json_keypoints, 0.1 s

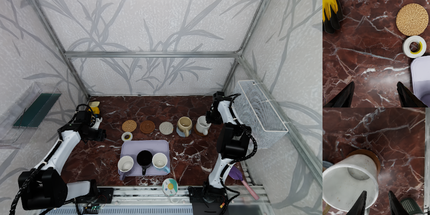R 388 -385 113, 12 -6 -99, -24 -97 3, 38. L 290 314 130, 38 -3 -93, -10 -99 -1, 70. Camera -117 -56 883, 64 0 -77, 0 -100 0
{"right": {"points": [373.2, -377.4, 231.4, 394.5, -356.9, 111.6, 380.9, -413.0, 113.5]}, "left": {"points": [244.3, 318.1, 240.6, 284.8, 269.4, 129.1, 294.3, 359.3, 129.9]}}

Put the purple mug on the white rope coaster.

{"right": {"points": [375.8, -377.2, 255.1, 401.2, -357.7, 135.9, 387.5, -414.1, 137.9]}, "left": {"points": [214.6, 292.2, 238.7, 247.0, 247.2, 125.1, 265.7, 324.5, 127.7]}}
